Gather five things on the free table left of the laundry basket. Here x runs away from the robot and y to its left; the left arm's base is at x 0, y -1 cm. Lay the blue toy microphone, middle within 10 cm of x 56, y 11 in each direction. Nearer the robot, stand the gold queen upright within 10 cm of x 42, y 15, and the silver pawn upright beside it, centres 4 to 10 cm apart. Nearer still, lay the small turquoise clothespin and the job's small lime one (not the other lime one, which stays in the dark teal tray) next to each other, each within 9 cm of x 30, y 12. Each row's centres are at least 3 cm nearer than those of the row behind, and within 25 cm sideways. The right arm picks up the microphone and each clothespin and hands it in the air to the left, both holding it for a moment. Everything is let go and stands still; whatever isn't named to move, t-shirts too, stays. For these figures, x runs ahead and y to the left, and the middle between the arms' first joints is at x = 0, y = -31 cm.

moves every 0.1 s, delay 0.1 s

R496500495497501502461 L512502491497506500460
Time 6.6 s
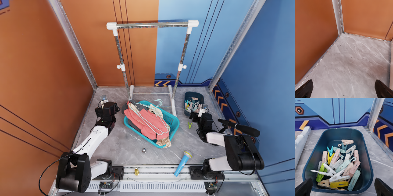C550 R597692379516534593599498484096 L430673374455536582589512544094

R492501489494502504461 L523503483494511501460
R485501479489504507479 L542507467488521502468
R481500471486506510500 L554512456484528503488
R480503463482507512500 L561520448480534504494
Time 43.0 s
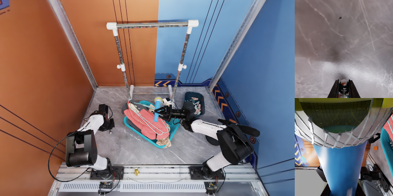C550 R509656352400495505495600503028 L432709352494597525596499527016

L477475553534498512490
L478473551534498512490
L479472549533498512490
L480471547533498512490
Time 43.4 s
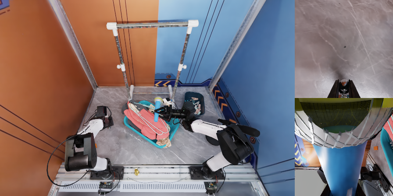C550 R509656352400495505495600503028 L428709360486588546596500527016

L481469545533498511490
L482468543532498511490
L483467541531498511490
L484467540530498511490
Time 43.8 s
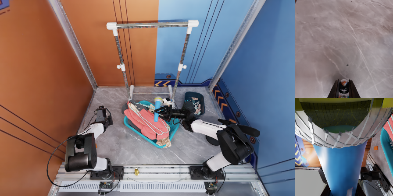C550 R509656352400495505495600503028 L424708368480573565596501528016

L484471537529498510490
L485473534528498509490
L486472532527497509490
L487470531528497509490
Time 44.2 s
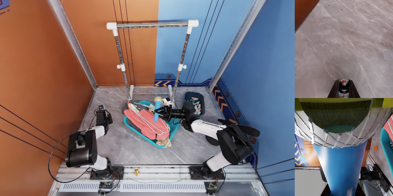C550 R509656352400495505495600503028 L422708373477562575596502528016

L487468530528498509490
L488469527527498509490
L488469525527498509490
L489470524527497509490
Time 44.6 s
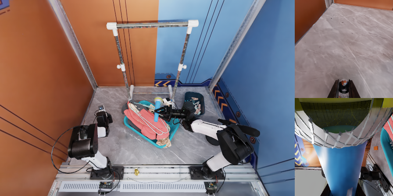C550 R509656352400495505495600503028 L420709378473549583596502529016

L491473520525497508490
L491475518523497507490
L493478515520498506490
L494483513517498505490
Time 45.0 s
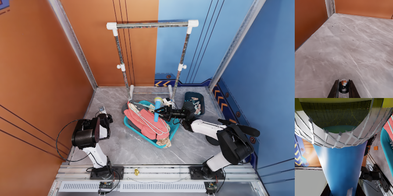C550 R509656352400495505495600503028 L419711381471539588595503530016

L495488510514498504490
L495493507512498503490
L496498505509498503490
L496502504507498502490
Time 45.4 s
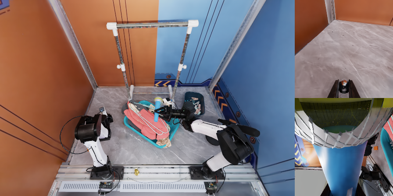C550 R509656352400495505495600503028 L418711383470530591595502530016

L497502502505498502490
L497502501503498502490
L497502500
L497502500
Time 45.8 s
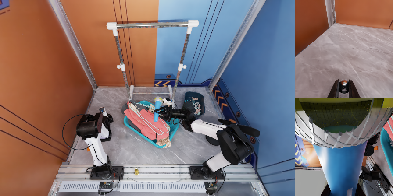C550 R509656352400495505495600503028 L418711384470526592595502531016

L498502500
L497502500
L497502500
L498502500
L497502500
L497502500
L497502500
L497502500
L498502500
L498502500
L498502500
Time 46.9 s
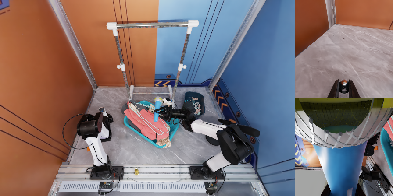C550 R509656352400495505495600503028 L418711384469525592595502531016

L499502500
L499502500
L499502500
L499502500
L499502500
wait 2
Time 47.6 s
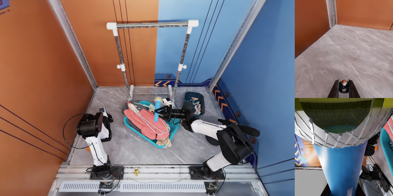C550 R509656352400495505495600503028 L417711384468525592595502532016

hold
hold
hold
hold
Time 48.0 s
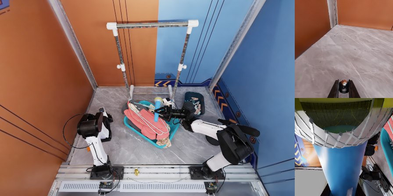C550 R509656352400495505495600503028 L417711384467524591594503533016

hold
L500501500499501499514
L500501500499501499506
hold
L502493502503501500500
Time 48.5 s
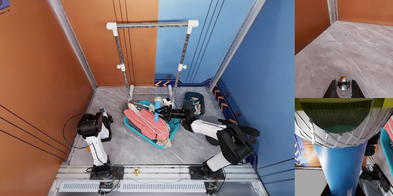C550 R509656352400495505495600503028 L417715383468530590594504533022

L501486504506501500500
L501485504507501500500
L501485504507501501500
L501485504507501501520
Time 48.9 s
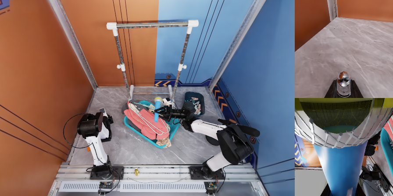C550 R509656352400495505495600503028 L417716383468531589594504533022

L501484505507501500520
L501483505507501500511
L501483505508501500500
L501483505508501500500
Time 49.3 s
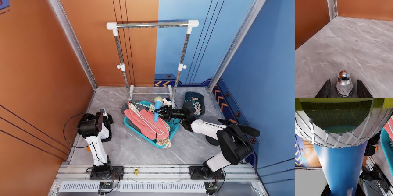C550 R509656352400495505495600503028 L417716383468531589594504533041

L501483505507501500500
L504472498508501500500
L506462490508501500500
L513445481509503498540
L518432478511504496540
L534431480511512485522
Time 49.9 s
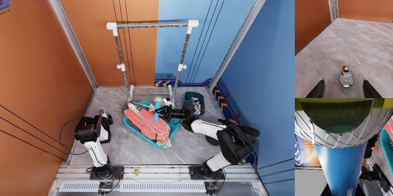C550 R509656352400495505495600503028 L419706377468529590595503532080

L547441482509520475500
L559455485505527465500
L568467487501533459500
L573471487496536455500
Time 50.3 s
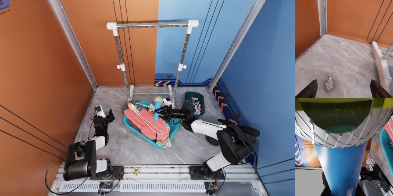C550 R509656352400495505495600503028 L429687372487522597597482517081

L575463488495538454500
L577450486494538454500
L578443483493539454500
L579442481490540456500
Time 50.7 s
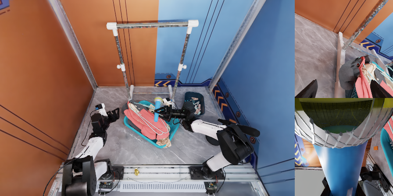C550 R509656352400495505495600503028 L447677368528526593582444491081

L579441479487541458500
L578441478484542461500
L577443478482543463500
L576448477479543467500
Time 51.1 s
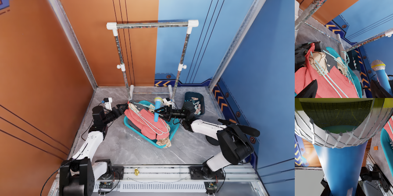C550 R509656352400495505495600503028 L469660364571518568543412479081

L575450476477543471500
L572455477480540477500
L567460478483537481500
L556473482489528486500
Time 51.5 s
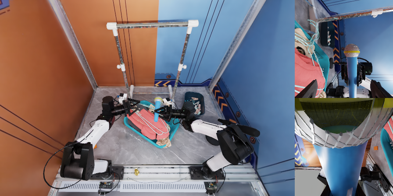C550 R509656352400495505495600503028 L488652361593513535516402494081

L546482487494520490500
L532485491501512493500
L522483494505507494500
L512478496508504495500
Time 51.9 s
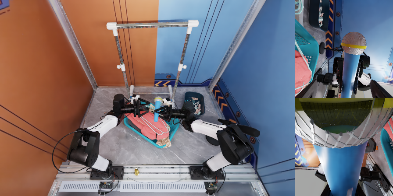C550 R509656352400495505495600503028 L502654359598510515509401507081

L506477497509502495500
L503478498509502496500
L502479498508502496500
L502481498508502496500
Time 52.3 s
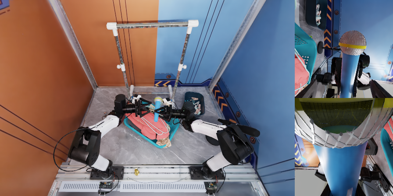C550 R509656352400495505495600503028 L503654359599508515507400506081

L502481498508502497500
L502481497508502497500
L502481497507502497500
L502481497507502497500
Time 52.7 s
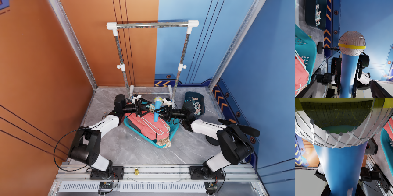C550 R509656352400495505495600503028 L503653359599508515507400506081

L502481497507502497500
L502481497507502497500
L502481497507502497500
L502482497507502497500
L501484496506502497500
L500489496504502498500
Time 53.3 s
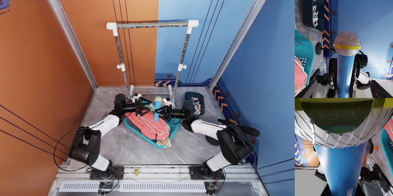C550 R509656352400495505495600503028 L503651360599506515505400502081

L500492496503501499500
L500493496
L500494496
L500494496
L500494496
L500494496
L500494496
L500494496
L500494496
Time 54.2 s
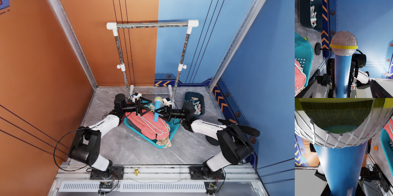C550 R509656352400495505495600503028 L504650359599505515505400501081

L499495497
L499498498
hold
hold
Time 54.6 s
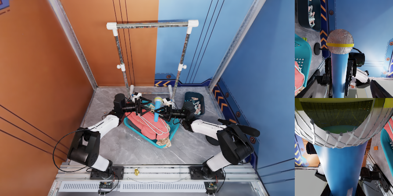C550 R509656352400495505495600503028 L504649358599504514504400499081

hold
L508502501
L516503502
L523504504
L526506509
L526509513498498501500
L524510514497497501500
